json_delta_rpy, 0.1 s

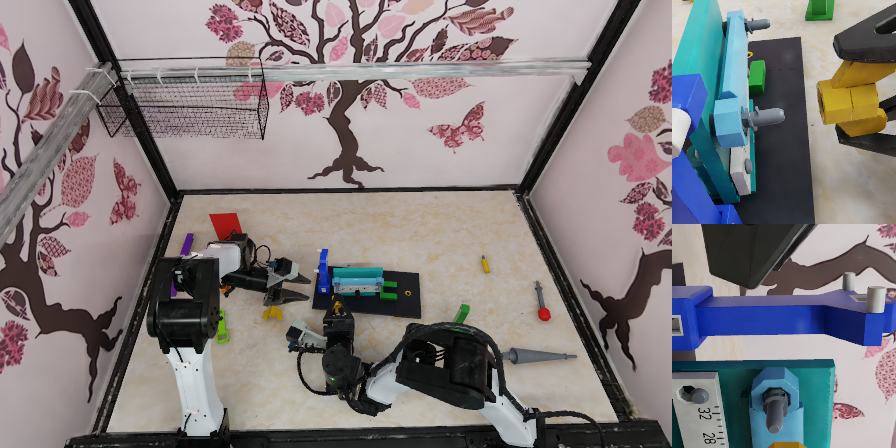R 288 52 93, 100 -1 -2, 2 -1 100, 49. L 338 133 87, -7 -94 -34, -99 11 -12, 35. Camera -126 64 894, 64 -1 -77, -3 -100 0

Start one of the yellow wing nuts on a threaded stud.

{"right": {"position": {"x": 0.8, "y": -0.7, "z": 0.0}, "rotation": {"roll": 0.1, "pitch": 0.1, "yaw": -0.3}, "grip": 0.08}}
